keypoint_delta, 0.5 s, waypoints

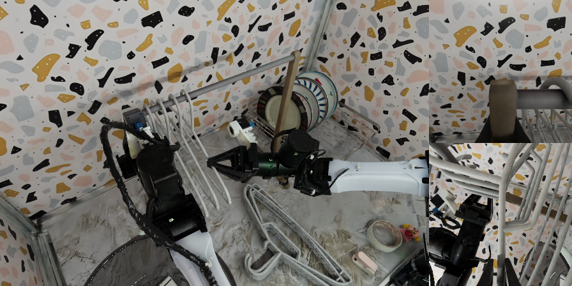R 3 526 381, -99 -15 -7, -17 95 26, 12. L -171 454 409, -50 1 86, 86 1 50, 17. Camera 870, 1 77 64, 100 -1 0

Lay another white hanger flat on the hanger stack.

R500494501497515506501491500 L500500500485500491514500508
